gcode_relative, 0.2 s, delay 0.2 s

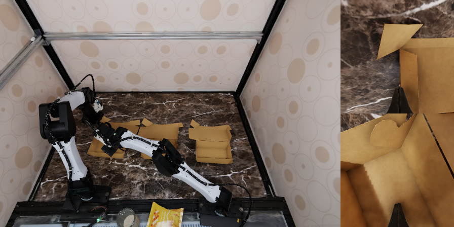R 236 280 16, 17 44 -88, 93 -38 -1, 0. L 352 380 54, -1 -8 -100, 3 -100 8, 0. Camera -177 -82 887, 62 5 -78, 10 -100 1

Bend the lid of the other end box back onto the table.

T1 G91 G1 X0.1 Y0.0 Z-0.5
T2 G91 G1 X-0.1 Y0.5 Z0.1 A0.1 B0.1 C-0.2 S0.0
